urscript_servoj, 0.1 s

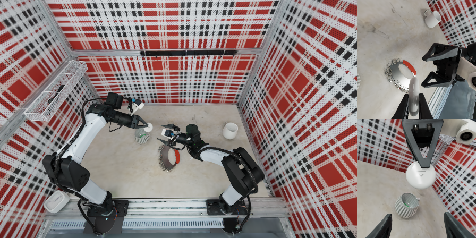R joints 34 91 44 43 -35 -31, 318 29 224, 35 93 -6, 84 -29 47, 70. L joints -12 93 95 -64 45 6, 334 111 273, 17 -76 -63, -55 -60 58, 14. Camera -127 -66 875, 64 0 -77, 0 -100 -1
servoj([0.5950, 1.5913, 0.7738, 0.7565, -0.6073, -0.5372]) # right
rq_move(61) # right
servoj([-0.2120, 1.6303, 1.6540, -1.1196, 0.7811, 0.0983]) # left
rq_move(217) # left

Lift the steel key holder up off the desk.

servoj([0.6128, 1.5137, 0.7220, 0.6749, -0.4903, -0.4875]) # right
rq_move(59) # right
servoj([-0.1488, 1.5703, 1.7190, -1.2194, 0.7222, 0.1393]) # left
rq_move(236) # left
